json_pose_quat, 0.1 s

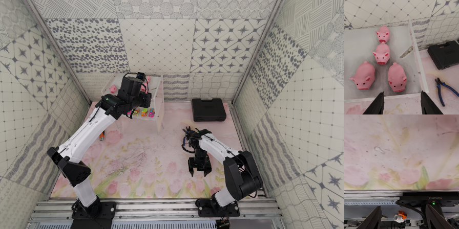R 143 -215 89, -38 0 -92, 0 -100 0, 62. L 433 54 374, 81 -22 -54, -27 -96 -1, 52. Camera -119 -69 903, 63 -1 -77, -1 -100 1
{"right": {"position": [0.143, -0.215, 0.089], "rotation": [0.002, 0.981, -0.001, -0.194], "gripper": 0.062}, "left": {"position": [0.433, 0.054, 0.374], "rotation": [0.060, 0.870, -0.124, 0.474], "gripper": 0.052}}

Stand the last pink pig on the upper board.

{"right": {"gripper": 0.063}, "left": {"position": [0.387, 0.075, 0.382], "rotation": [0.054, 0.873, -0.114, 0.472]}}
